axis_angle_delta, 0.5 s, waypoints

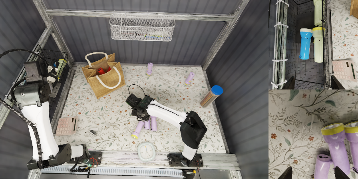R 251 -30 92, 21 2 -98, -32 -94 -9, 61. L 262 424 407, 54 49 -69, -2 -81 -59, 53. Camera -98 6 968, 53 1 -85, 2 -100 0

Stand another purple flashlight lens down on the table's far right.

right position: -5.6 0.6 0.1; rotation: 0.00 0.94 -0.35 13.7; gripper: 6.2
left position: 0.0 0.0 0.0; rotation: -0.47 0.57 0.68 0.1; gripper: 5.3
